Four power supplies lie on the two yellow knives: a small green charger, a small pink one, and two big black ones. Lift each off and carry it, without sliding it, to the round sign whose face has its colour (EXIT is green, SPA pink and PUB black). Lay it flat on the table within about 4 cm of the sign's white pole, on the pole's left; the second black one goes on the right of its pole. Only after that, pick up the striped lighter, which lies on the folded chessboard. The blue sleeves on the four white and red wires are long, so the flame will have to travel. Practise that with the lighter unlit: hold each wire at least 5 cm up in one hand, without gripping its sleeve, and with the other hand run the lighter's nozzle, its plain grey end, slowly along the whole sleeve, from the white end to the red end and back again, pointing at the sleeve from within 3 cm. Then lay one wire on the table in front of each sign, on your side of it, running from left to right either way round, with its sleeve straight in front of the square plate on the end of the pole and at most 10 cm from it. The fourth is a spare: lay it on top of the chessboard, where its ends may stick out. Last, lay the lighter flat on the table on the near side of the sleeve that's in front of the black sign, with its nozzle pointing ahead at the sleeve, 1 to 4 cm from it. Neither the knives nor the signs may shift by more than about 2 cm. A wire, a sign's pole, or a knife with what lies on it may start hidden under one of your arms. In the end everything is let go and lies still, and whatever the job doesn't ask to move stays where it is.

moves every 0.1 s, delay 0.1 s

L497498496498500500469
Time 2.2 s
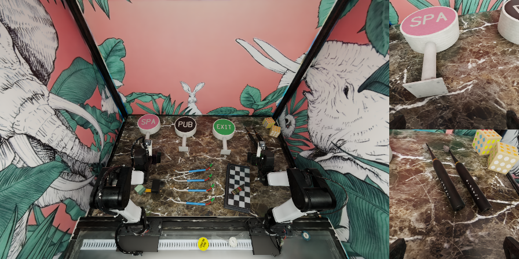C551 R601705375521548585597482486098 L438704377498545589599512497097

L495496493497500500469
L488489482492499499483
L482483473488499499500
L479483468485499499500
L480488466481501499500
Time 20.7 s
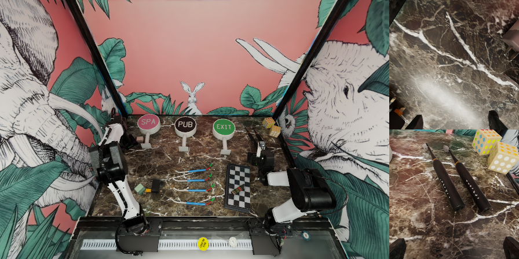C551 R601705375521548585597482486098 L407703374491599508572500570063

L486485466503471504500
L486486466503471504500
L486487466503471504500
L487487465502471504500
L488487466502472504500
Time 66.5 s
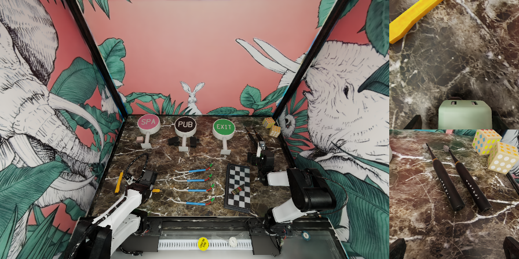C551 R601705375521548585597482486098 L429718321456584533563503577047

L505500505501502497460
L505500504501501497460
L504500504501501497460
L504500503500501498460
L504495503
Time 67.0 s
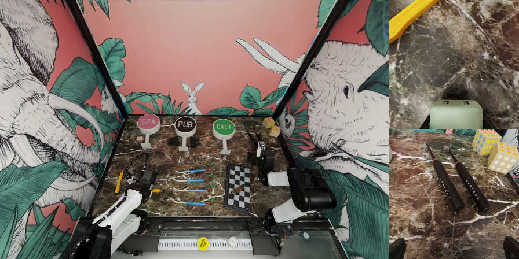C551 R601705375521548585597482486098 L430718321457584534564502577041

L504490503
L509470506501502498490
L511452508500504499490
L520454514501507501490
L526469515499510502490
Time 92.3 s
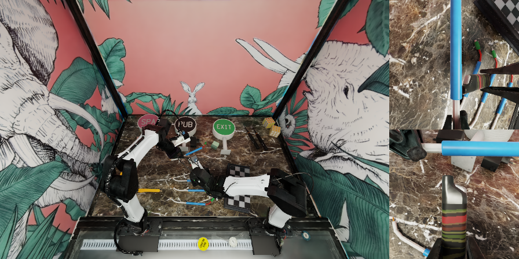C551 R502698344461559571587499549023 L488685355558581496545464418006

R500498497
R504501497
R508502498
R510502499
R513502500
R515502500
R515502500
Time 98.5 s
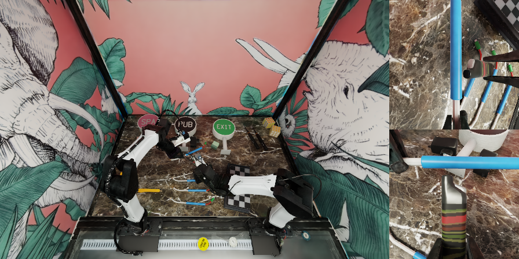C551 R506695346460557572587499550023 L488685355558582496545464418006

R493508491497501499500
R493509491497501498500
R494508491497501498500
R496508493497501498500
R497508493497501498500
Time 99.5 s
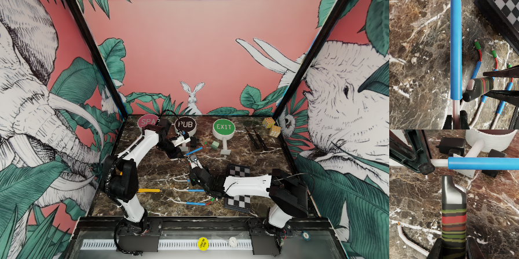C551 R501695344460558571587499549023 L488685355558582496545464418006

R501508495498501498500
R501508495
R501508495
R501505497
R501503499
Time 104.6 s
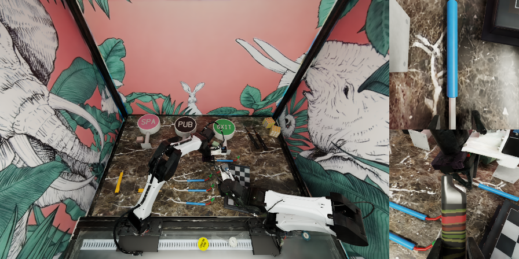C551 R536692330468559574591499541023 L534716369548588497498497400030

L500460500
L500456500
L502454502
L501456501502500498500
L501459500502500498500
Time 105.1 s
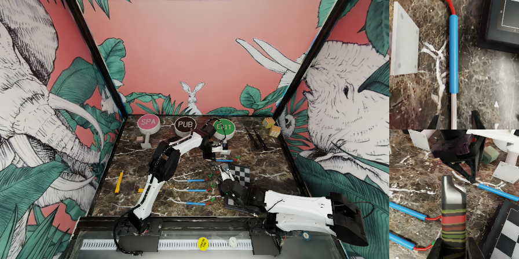C551 R536692330468559574591499541023 L535710369547588495498495400030

L500461500503500497500
L500463500503500497500
L500463500503500497500
L501461502503500497500
L502461502504500496500
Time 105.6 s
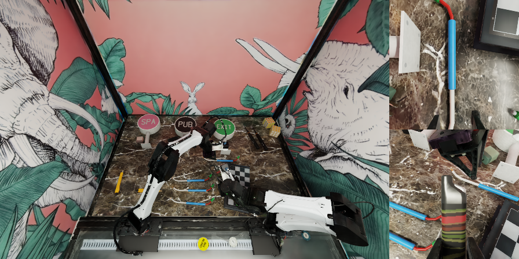C551 R536692330468559574591499541023 L534707368546589494498494400030

L502464502504500496500
L500470500503500497500
L501471501503500497500
L501471501504500497500
L502471502504500496500
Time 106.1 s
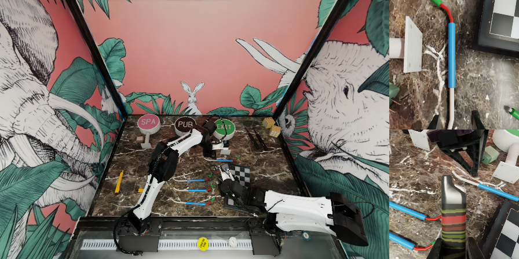C551 R536692330468559574591499541023 L534705368546589494498494400030

L502472502504500496500
L502474502504500496500
L502480502503500497500
L501491501
hold
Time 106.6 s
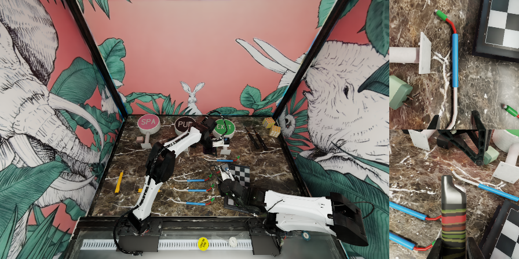C551 R536692330468559574591499541023 L535696369549587499498500400030

L499507498
L499507498
L499506499
L499506499
L499506499
L500506499
L500506499
L500506499
L499506499
L500505499
L500505499
L500504499
L500504499
L500504499
L500504500
L500502500
hold
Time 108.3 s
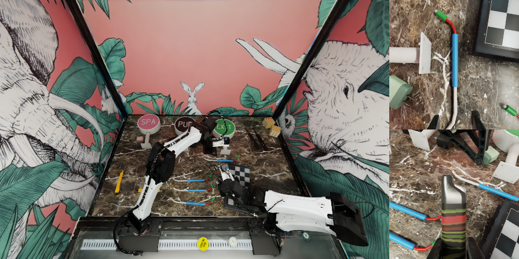C551 R536692330468559574591499541023 L535697369549587498498498400030

hold
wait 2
L496500498
L493500495
L480500488500499500500
L472493484502499498500
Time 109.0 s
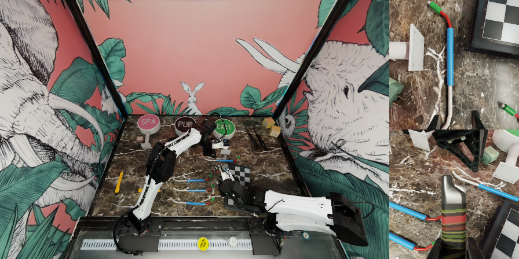C551 R536692330468559574591499541023 L532704365546589493498493400030

L471481486505499496500
L471473491508499493500
L472474493510499493500
L470480489508499494500
L469485488507499495500
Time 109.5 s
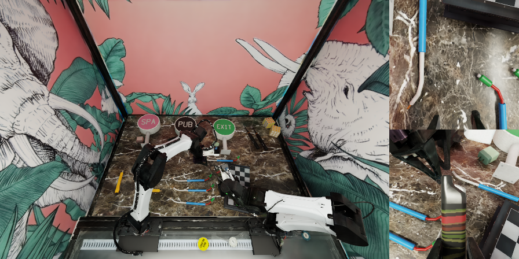C551 R536692330468559574591499541023 L519704356545589493500492400030

L469486488507499495500
L469487488507500495500
L469486487507500495500
L469487487507500496500
L469488486506500496500
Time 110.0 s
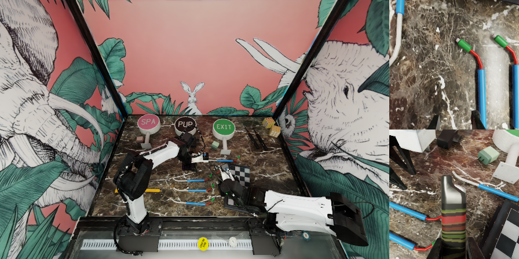C551 R536692330468559574591499541023 L503705346546588495502493400030

L470489486506500496500
L473491488505500497500
L476491489505501497500
L481491492505501497500
L484491493505501497500
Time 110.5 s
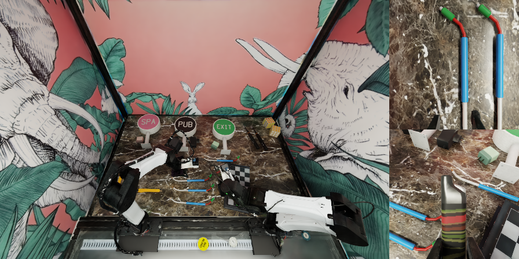C551 R536692330468559574591499541023 L492705339547588497504494400030

L491491496504501498500
L493491497504501498500
L493492498504501498500
L491492497503500498500
L491491497504500498500
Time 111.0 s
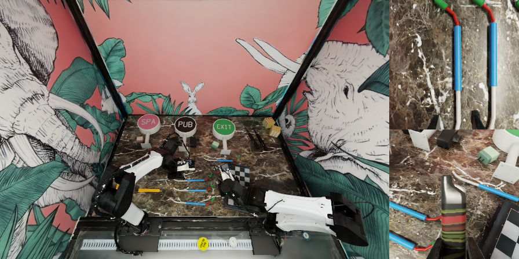C551 R536692330468559574591499541023 L488705337548588497503495400030

L492491497504500498500
L493492497503501498500
L494492498503501498500
L495492498503500498500
L497493498
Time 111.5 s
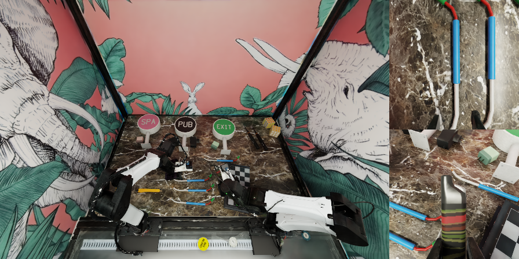C551 R536692330468559574591499541023 L486705336549587498503496400030

L498492499
L499492501
L499492501
L499492501
L499493501
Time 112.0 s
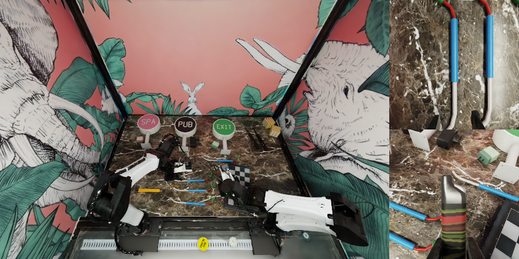C551 R536692330468559574591499541023 L486704336549587500504498400030

L499496500
hold
hold
hold
hold
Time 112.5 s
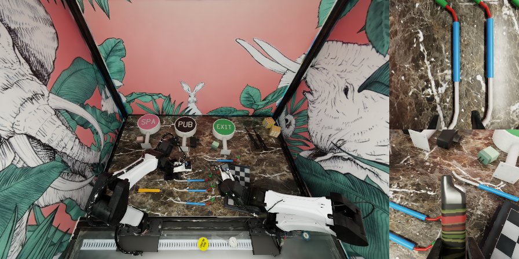C551 R536692330468559574591499541023 L486703336550587501503499400030

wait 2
L501504500
L502507500
L505521500
L508534500
L508532502
L508530505
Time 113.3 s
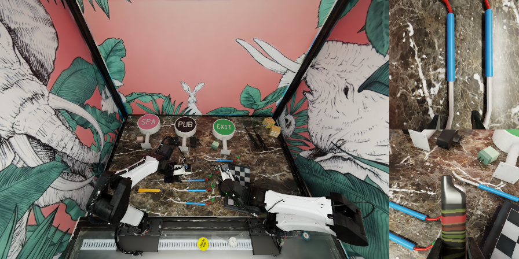C551 R536692330468559574591499541023 L485712333549587497503496400030

L509524510
L508523509
L506522506
L505515506
L504510507
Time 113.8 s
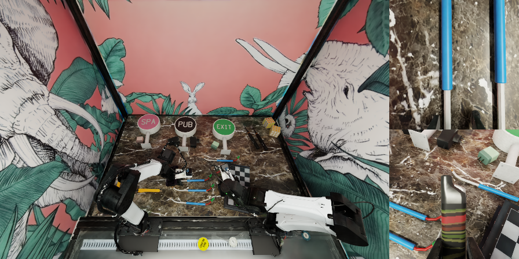C551 R536692330468559574591499541023 L486719334550587499503497400030

L504506506
L503506504
L502506502499499502495
L502506501498499502495
L502505501498499502494
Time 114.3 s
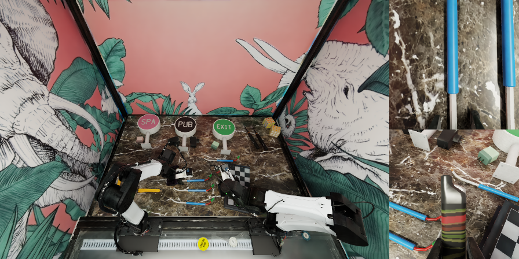C551 R536692330468559574591499541023 L487720335550586500503499400027

L501503502500499501494
L501502502500499501494
L500502502500499501494
L499502501500500502494
L499502500500500502494
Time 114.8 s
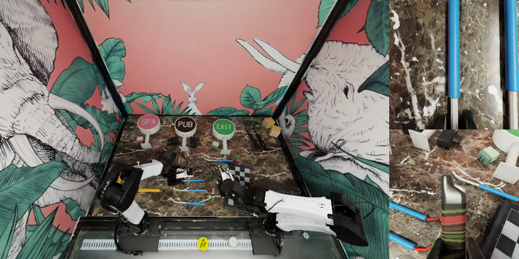C551 R536692330468559574591499541023 L488720336551586501504498400015

L498502500500500502494
L498502499499500501495
L498502498499500501495
L498501497499500501495
L498501497499500501495
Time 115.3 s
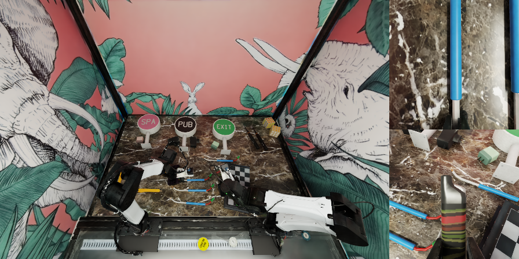C551 R536692330468559574591499541023 L488720337550587501504500400006

L498502496499500501495
L498502496499500501495
R499500500 L498496496499500501507
R498501500 L498491497
R489502502500499500500 L498476498498499501500
R481503504500498500500 L498462500
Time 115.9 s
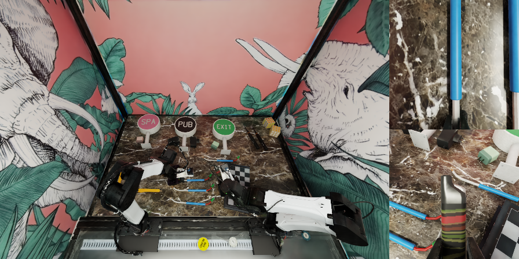C551 R536693331468560574591498541023 L488720336549587500504498400006

R482502504 L501461505500499499500
R474501504500497502500 L503456514499494497500
R466502504501496502500 L503455518495490497500
R470502503500496502500 L503463516496491497500
R467503503500496502500 L503463521493487496500
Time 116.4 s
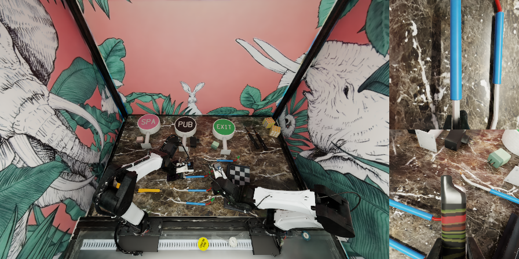C551 R526695333467560573590497543023 L487706339547588498510493401006

R464502504500496502500 L502465522489483495500
R455504506500495502500 L503460528486479494500
R454506505500495501500 L505458530486479492500
R469504502500496501500 L505467519489484492500
R474503503500496501500 L505471514489486492500
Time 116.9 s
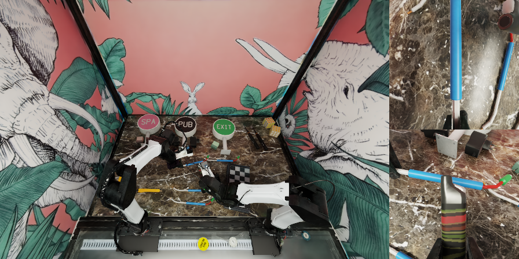C551 R513697336465560572589498545023 L487696348548587498529481406006

R479502504500496501500 L504473511490487492500
R478503505500496500500 L505472516492488491500
R484504504500497500500 L505475514495490492500
R489503505 L506479511497493492500
R492502507 L506482508498495493500
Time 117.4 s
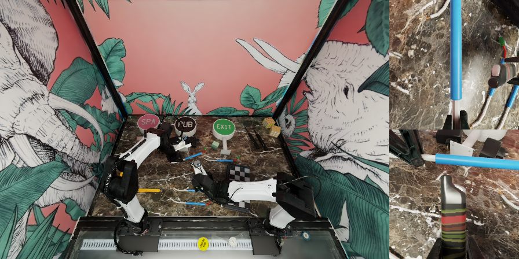C551 R504697338462559571588499548023 L486690352552585495543469415006

R492502508 L506483509499496493500
R493502508 L505483510500496493500
R494503507 L505483511501496493500
R496504504 L505485510501497493500
R496503504 L505486509502498494500
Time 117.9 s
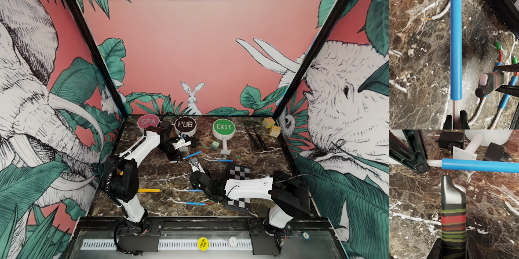C551 R502696340461558571588499548023 L487689353553585494546465418006

R497503505 L505487508502499494500
R497504505 L505487508503499494500
R498505503 L506487509504500494500
R499506500 L505489508503500495500
R499505499 L504492506503500496500
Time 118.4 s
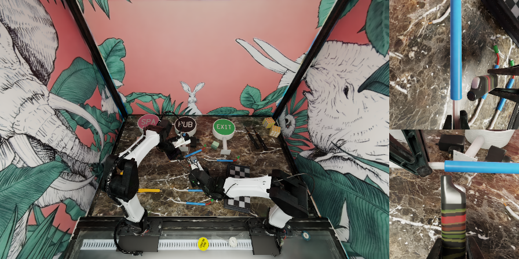C551 R501696342461558571588499548023 L487687354555583494546464419006

R499505499 L502496504502500497500
R499505499 L501499502
R500504500
R500502500
hold
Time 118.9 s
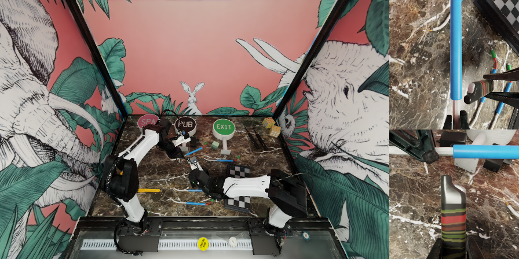C551 R501697342461559571587499549023 L488685355558581496545464419006

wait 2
R501501501
R502502501
R505502503
R507502503
R509502504
R511502502
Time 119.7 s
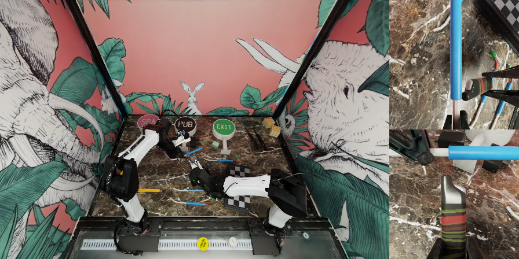C551 R501697344461559571587499549023 L488685355558581496545464418006

R512503501
R514502500
R513499501
R513496501
R512494501
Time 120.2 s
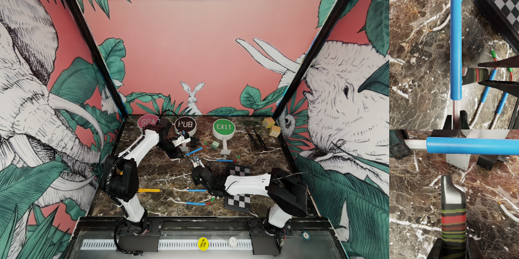C551 R505699345462561570587498549023 L488686355558581496545464419006

R512494501
R512495501
R512496500
R512496500
R512496500
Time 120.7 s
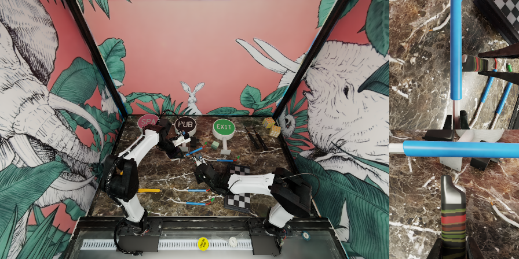C551 R508699347462561570587498549023 L488686355558581495545463419006

R512496501
R512496501
R512496500
R512496500
R511495500
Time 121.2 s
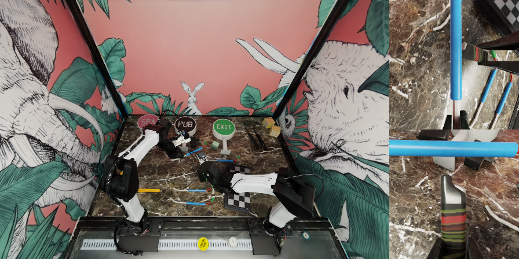C551 R512699349462561570587498549023 L488686355558581495545463419006

R511495500
R511496500
R512497500
R512497500
R512497500
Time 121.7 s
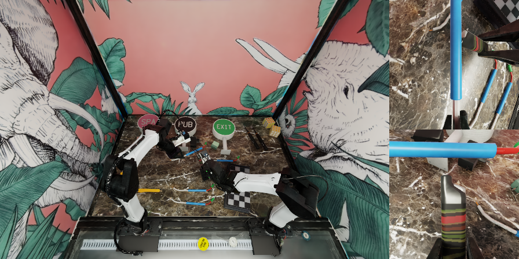C551 R516699351462561570587498548023 L488686355558581495545463419006

R511496500
R511496499
R511496499
R511496499
R511497500
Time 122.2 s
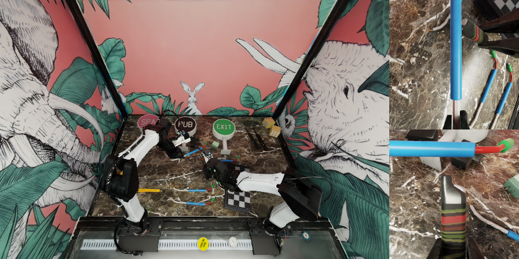C551 R519698353462561570587499548023 L488686355558581495545463419006

R511497500
R511497499
R511497499
R509496499
R507497498
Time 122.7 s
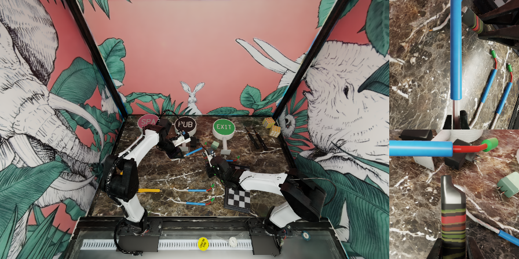C551 R523698355462561570588499548023 L488686355558581496545463419006

R503497496
R501497494
R498497493
R495496492
R494496491
R492496491
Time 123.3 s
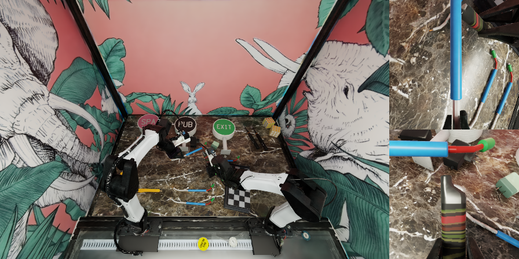C551 R522699354461561569587499550023 L488686355558582496545464419006

R492496492
R492496494
R492496495
R491497495
R492499495
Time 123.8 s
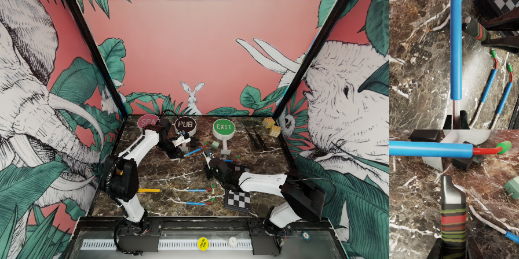C551 R519698352460560570586499551023 L488686355558582496545464418006

R492500494
R493500494
R493500494
R493501494
R494501494
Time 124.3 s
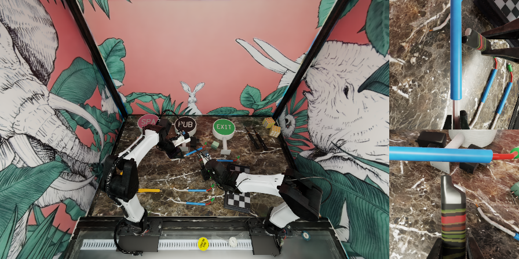C551 R515697351459559570586499551023 L488686355558582496545464418006

R494502494
R494501494
R493501494
R493502493
R494502493
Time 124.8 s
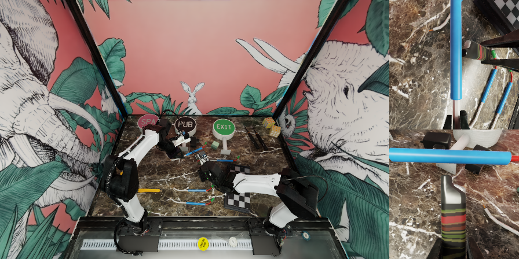C551 R511697349459559570586499551023 L488686355558582496545464418006

R494502493
R494501494
R494501494
R494501494
R495502493
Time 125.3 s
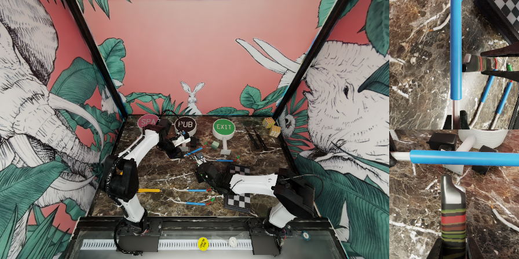C551 R507697347459559570586499551023 L488686355558582496545464418006

R495503493
R494502493
R494502494
R494501494
R498502495
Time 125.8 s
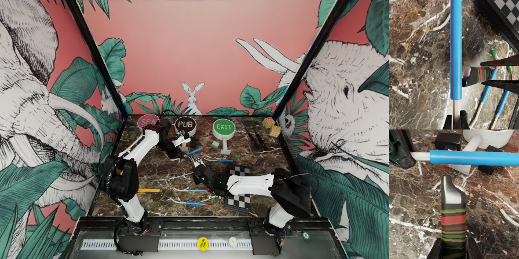C551 R504697345459559570586499551023 L488686355558582496545464418006

R498502495
R497502494
R497502495
R497502494
R498502495
